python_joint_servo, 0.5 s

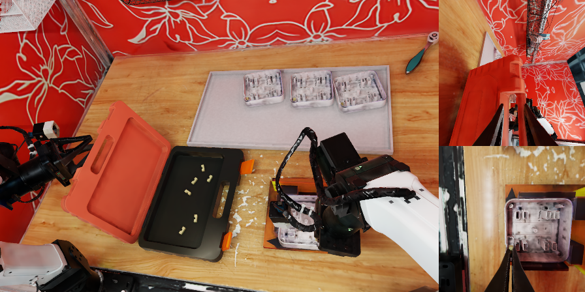R joints 29 67 34 -48 -17 -62, 145 -169 55, 0 34 -94, 100 1 0, 5. L joints 44 70 36 -44 82 -3, 250 309 195, 70 -71 -13, -1 -19 98, 32. Camera -92 -191 705, 53 32 -79, 19 -95 -26
right.servo_j([0.503, 1.166, 0.587, -0.832, -0.298, -1.080])
right.gripper.move(0.005)
left.servo_j([0.766, 1.217, 0.627, -0.772, 1.432, -0.061])
left.gripper.move(0.032)

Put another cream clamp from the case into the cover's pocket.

right.servo_j([0.503, 1.167, 0.577, -0.830, -0.298, -1.081])
right.gripper.move(0.000)
